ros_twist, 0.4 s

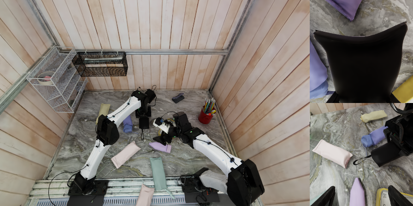R 243 -77 168, 29 77 -57, 94 -35 -1, 79. L 410 11 85, 15 2 -99, 7 -100 -1, 55. Camera -122 -52 880, 64 -2 -77, -2 -100 0

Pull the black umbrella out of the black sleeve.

right_twist: {linear: {x: 0.001, y: 0.033, z: -0.006}, angular: {x: 0.01, y: -0.01, z: 0.01}}
right_gripper: {position: 0.080}
left_twist: {linear: {x: -0.163, y: 0.108, z: 0.055}, angular: {x: -0.05, y: 0.11, z: 1.39}}
left_gripper: {position: 0.049}
